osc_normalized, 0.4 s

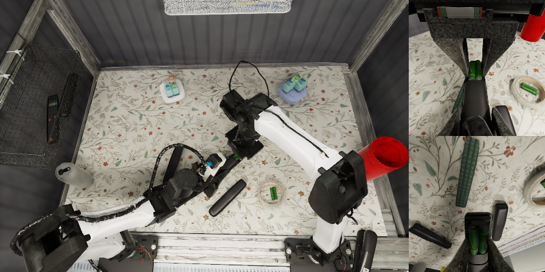R 281 -64 131, -10 12 -99, -75 -66 0, 20. L 232 -9 129, 58 -71 -39, -77 -63 0, 33. Camera -1 -3 868, 42 7 -90, 2 -100 -6

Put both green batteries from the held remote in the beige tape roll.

[0.000, 0.003, -0.003, -0.007, -0.006, -0.001, 1.00, 0.003, 0.000, 0.005, 0.001, -0.005, 0.000, 1.00]
